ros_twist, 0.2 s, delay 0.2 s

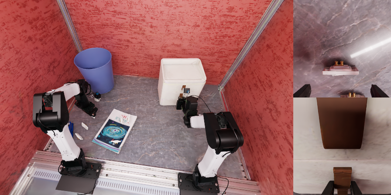R 473 -228 112, 93 13 -35, 14 -99 0, 20. L 329 373 54, -1 -1 -100, -48 -88 1, 79. Camera -114 -32 821, 62 4 -78, 10 -99 2

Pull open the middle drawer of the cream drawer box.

right_twist: {linear: {x: -0.089, y: -0.013, z: 0.003}, angular: {x: 0.00, y: 0.00, z: 0.00}}
right_gripper: {position: 0.000}
left_twist: {linear: {x: 0.000, y: 0.000, z: 0.000}, angular: {x: 0.00, y: 0.00, z: 0.00}}
left_gripper: {position: 0.079}
